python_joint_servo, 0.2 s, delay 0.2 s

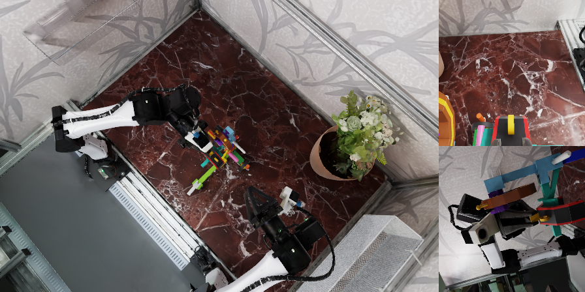R joints -10 84 87 -88 -82 19, 269 -182 356, 19 97 -14, -27 -9 -96, 46. L joints -31 90 88 -42 48 39, 276 -11 302, 1 -88 -47, -100 1 -5, 14. Camera 179 -152 1166, 15 15 -98, 71 -70 0
right.servo_j([-0.171, 1.469, 1.521, -1.534, -1.428, 0.340])
right.gripper.move(0.046)
left.servo_j([-0.546, 1.573, 1.531, -0.729, 0.841, 0.683])
left.gripper.move(0.014)

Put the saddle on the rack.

left.servo_j([-0.537, 1.559, 1.481, -0.660, 0.855, 0.681])
left.gripper.move(0.000)
